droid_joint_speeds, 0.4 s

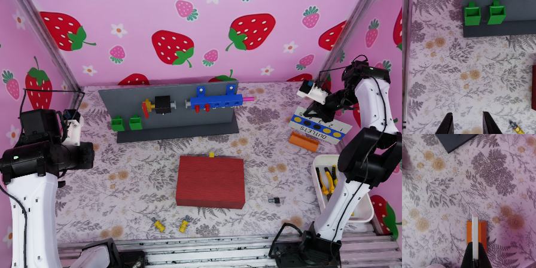R joints -19 121 119 -83 -29 -78, 430 -372 182, 27 43 -86, 86 -52 1, 4. L joints 13 64 76 -71 7 12, 253 341 263, 50 -1 -87, -1 -100 0, 29. Camera -90 42 874, 55 -4 -84, -5 -100 1

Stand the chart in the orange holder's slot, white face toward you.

[0.00, -0.02, -0.11, 0.10, -0.01, 0.00, 1.00, 0.00, 0.00, 0.00, 0.00, 0.00, 0.00, 0.67]
